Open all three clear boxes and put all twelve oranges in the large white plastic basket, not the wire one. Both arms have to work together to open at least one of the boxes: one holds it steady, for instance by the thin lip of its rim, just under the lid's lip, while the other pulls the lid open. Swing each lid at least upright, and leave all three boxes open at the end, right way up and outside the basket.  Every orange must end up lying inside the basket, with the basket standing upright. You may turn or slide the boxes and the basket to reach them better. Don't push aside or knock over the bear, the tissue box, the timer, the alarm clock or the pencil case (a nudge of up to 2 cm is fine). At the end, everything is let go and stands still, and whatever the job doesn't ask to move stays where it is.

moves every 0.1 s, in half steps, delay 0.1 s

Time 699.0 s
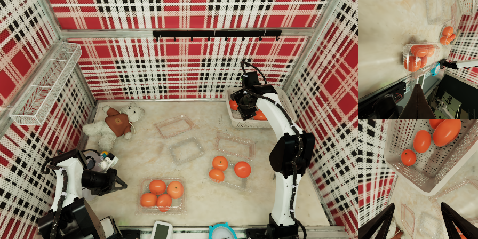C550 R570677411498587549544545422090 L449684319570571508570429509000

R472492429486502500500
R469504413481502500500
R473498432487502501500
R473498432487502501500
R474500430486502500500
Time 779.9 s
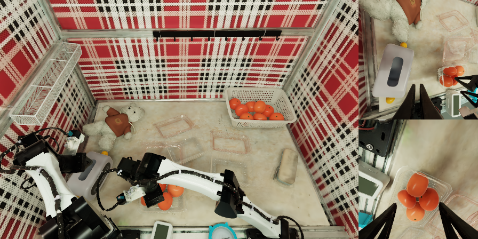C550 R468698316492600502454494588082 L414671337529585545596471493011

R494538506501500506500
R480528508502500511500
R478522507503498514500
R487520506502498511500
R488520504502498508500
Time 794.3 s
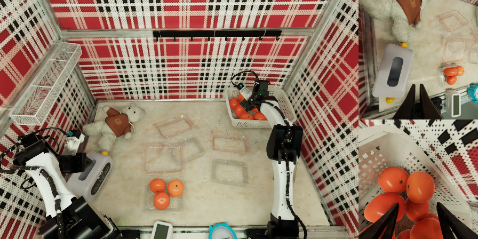C550 R596697449503570571573450547074 L414671337529585545596471493010

R473402454493486493500
R454372443493474488500
R440366439495468485505
R431364445504464483505
R437364461513466484500
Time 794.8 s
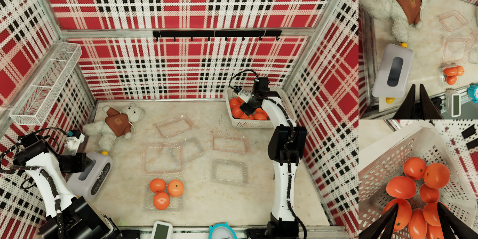C550 R590694436498583556566459563077 L414671337529585545596471493010

R440370463516466487500
R442382461516466487500
R445396464515468488500
R442402461517468489500
R439402462518466490500
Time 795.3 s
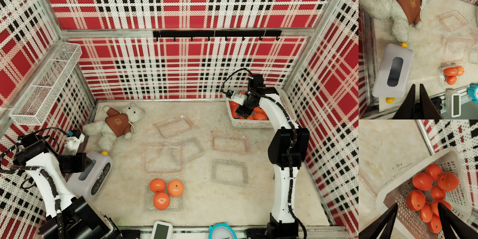C550 R576687422492589546546463580078 L414671337529585545596471493010

R440402463518468490500
R439398465521466490500
R438402464521466490500
R438408459518466490500
R438410459520468492500
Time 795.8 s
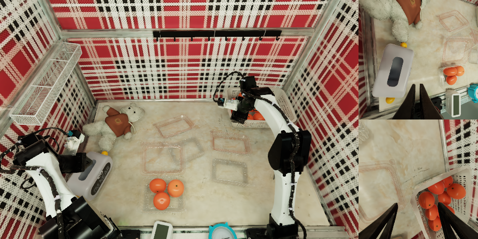C550 R565684410488592538528467590078 L414671337529585545596471493010

R439412458520468492500
R439416455520468492500
R458418480522476495500
R458422480522478495500
R456426476520476494500
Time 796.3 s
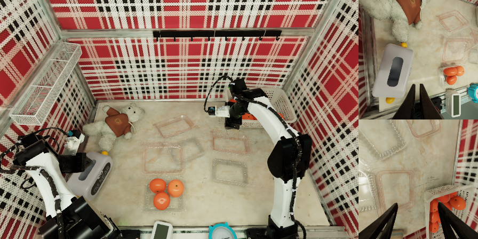C550 R553681397486594530507471595078 L414671337529585545596471493010

R446426462519472493500
R456426476522478495500
R457428474522478495500
R458432472522478495500
R448436463520472494500
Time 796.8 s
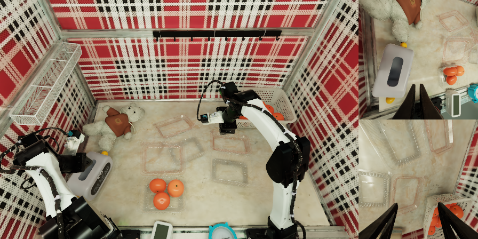C550 R544679387486596524491475596078 L414671337529585545596471493010

R456436476523478498500
R454438475523478498500
R455442473520478499500
R448444463518474498500
R456444476521478502500
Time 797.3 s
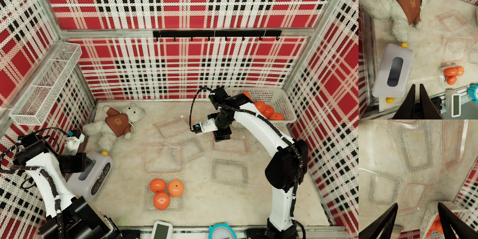C550 R534679376488598517474480594078 L414671337529585545596471493010

R455446473521476502500
R455448470521476502500
R446450462519472500500
R453450476519478503500
R454452475519478503500
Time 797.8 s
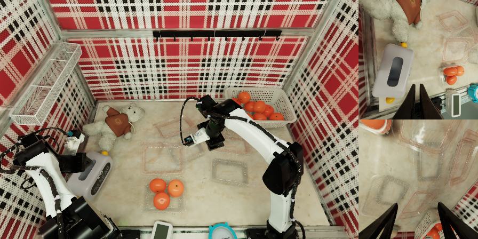C550 R524680364490599512457485589078 L414671337529585545596471493010

R454456472518476502500
R444460461518472502500
R453460474517478507500
R453464474516478505500
R452466471516476505500
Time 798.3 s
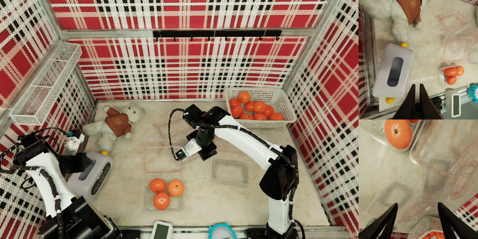C550 R516681353493599508444489582078 L414671337529585545596471493010

R443470460514472504500
R448470473514476507500
R448476473513476506500
R444482473513476506500
R436488463511472505500
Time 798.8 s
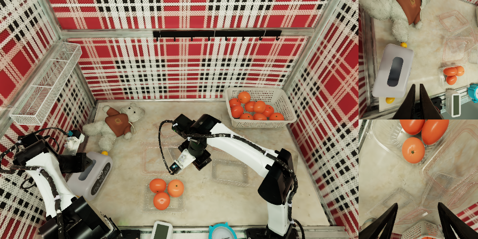C550 R510681343495600505432493573078 L414671337529585545596471493010

R441486473510476507500
R440486475512476508500
R434484476511476509500
R425486465509472511500
R434484476511476512500
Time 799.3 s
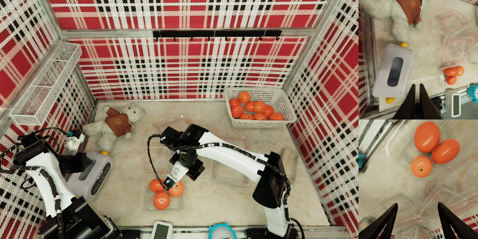C550 R501685332499600502421498561078 L414671337529585545596471493010

R437488473509476511500
R433490470509476511500
R426494463507472512500
R433490470507476512500
R442490476507480512500
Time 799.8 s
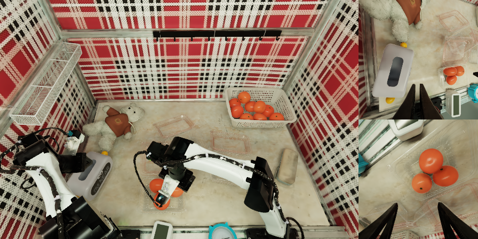C550 R494689322502600500413501549078 L414671337529585545596471493010

R448488485507484512500
R448488485506484513500
R448488485506484513500
R453486488506486513500
R457484493506488513500
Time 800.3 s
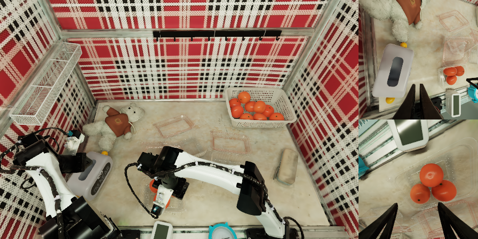C550 R489693316505600499409505541078 L414671337529585545596471493010

R460480500506492513500
R461482501506492513500
R463484502504494512500
R465488499505492511500
R463490497503492509500
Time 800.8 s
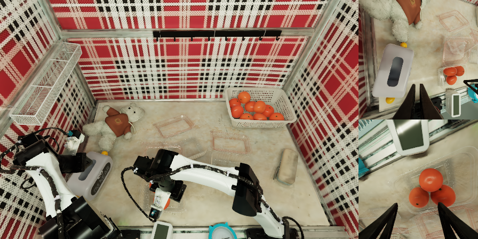C550 R487695314507600498408507538078 L414671337529585545596471493010

R467486500504492512500
R467480502506494513500
R470476506506496516500
R470476506506496516500
R468476508506496516500
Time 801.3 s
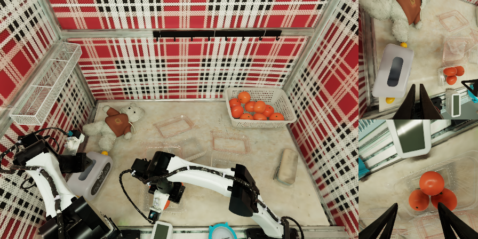C550 R487696313509600497407510536078 L414671337529585545596471493010

R468476508506496516500
R471478507506496516500
R480486506505498511500
R485490505504498508500
R489490505503500507500
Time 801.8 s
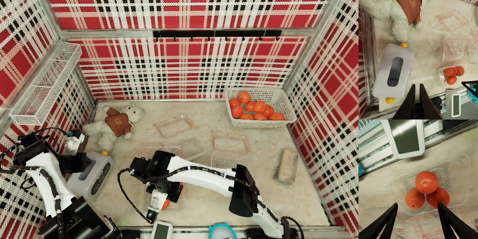C550 R483694313504600499406504535078 L414671337529585545596471493010

R494492506
R498494503
R501494503
R503494502
R503494502
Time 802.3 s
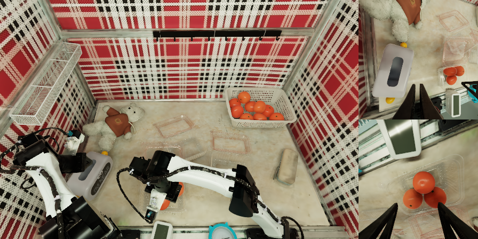C550 R482694314502600499406502535078 L414671337529585545596471493010

R503494502
R503494502
R503494502
R503494502
R503494502
R502496501
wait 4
R494508501502494501511
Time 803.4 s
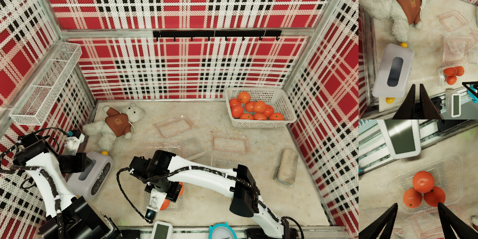C550 R482693314502600500406502535078 L414671337529585545596471493010

R486516503502488504511
R477544506503482507506
R473566508503480509500
R477560506503484507500
R475554505502488508500
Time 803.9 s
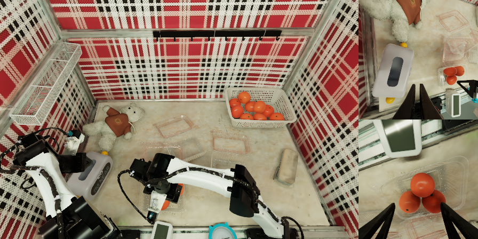C550 R481701314501600500404501528088 L414671337529585545596471493010

R474546507503494509500
R483548503501496506500
R487546501
R486542503
R489542502
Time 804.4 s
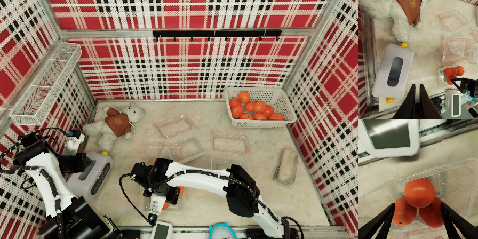C550 R479706315497600502403497526088 L414671337529585545596471493010

R493540500
R496534499
R496534499
R496536499
R498542499
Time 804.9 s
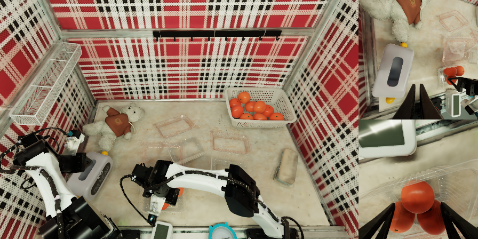C550 R478709315495600502404495526088 L414671337529585545596471493010

R499546497
R499542497
R499536497
R501534498499498494500
R502534497497498493500
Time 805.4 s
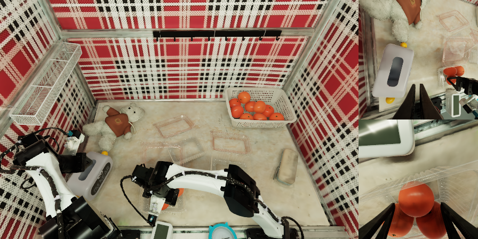C550 R478710316495600503404494526088 L414671337529585545596471493010

R502534497497498493500
R502534497497498493500
R502532497497498493500
R502526497
R502514497499498497460
R499502497500498500460
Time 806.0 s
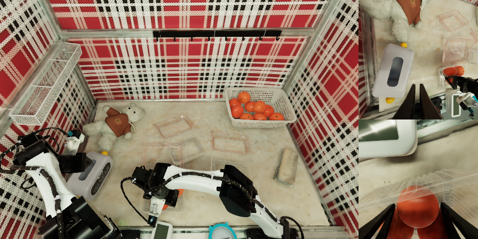C550 R478714315498600502403497525079 L414671337529585545596471493010

R499498497499500502471
R499498497500500500481
R501498498500500500481
R501498498500500500481
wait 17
R500474500
R500452500
R501406498
